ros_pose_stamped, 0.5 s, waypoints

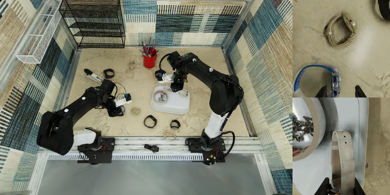R 302 -142 107, 0 4 -100, 97 -25 -2, 30. L 173 179 58, 1 -40 -92, -91 -38 15, 36. Camera -180 25 892, 47 0 -88, 0 -100 0
right_pose: {position: {x: 0.3019, y: -0.1415, z: 0.1065}, orientation: {x: -0.791, y: -0.611, z: -0.012, w: 0.019}}
right_gripper: {position: 0.0298}
left_pose: {position: {x: 0.1727, y: 0.1788, z: 0.0584}, orientation: {x: 0.822, y: -0.532, z: 0.114, w: 0.167}}
left_gripper: {position: 0.0362}

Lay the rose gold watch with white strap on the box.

right_pose: {position: {x: 0.3049, y: -0.1399, z: 0.0944}, orientation: {x: -0.791, y: -0.611, z: -0.015, w: 0.018}}
right_gripper: {position: 0.0000}
left_pose: {position: {x: 0.1785, y: 0.1773, z: 0.0336}, orientation: {x: 0.834, y: -0.512, z: 0.132, w: 0.157}}
left_gripper: {position: 0.0359}
